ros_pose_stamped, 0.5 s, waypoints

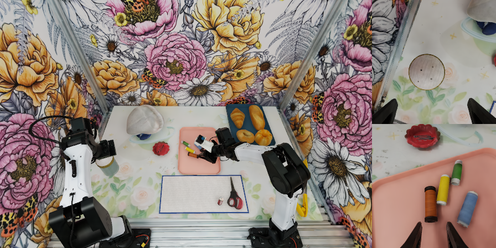R 374 -22 48, 28 69 -67, 93 -37 1, 33. L 285 420 195, 38 13 -92, 34 -94 0, 92. Camera -131 53 886, 65 0 -76, 0 -100 -1
right_pose: {position: {x: 0.3744, y: -0.0217, z: 0.0479}, orientation: {x: -0.756, y: -0.512, z: -0.340, w: 0.226}}
right_gripper: {position: 0.0327}
left_pose: {position: {x: 0.2855, y: 0.4204, z: 0.1945}, orientation: {x: -0.964, y: -0.168, z: -0.201, w: 0.034}}
left_gripper: {position: 0.0919}

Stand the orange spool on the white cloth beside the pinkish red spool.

right_pose: {position: {x: 0.3766, y: -0.0020, z: 0.0278}, orientation: {x: -0.739, y: -0.512, z: -0.362, w: 0.247}}
right_gripper: {position: 0.0338}
left_pose: {position: {x: 0.2857, y: 0.4204, z: 0.1946}, orientation: {x: -0.964, y: -0.168, z: -0.201, w: 0.034}}
left_gripper: {position: 0.0930}
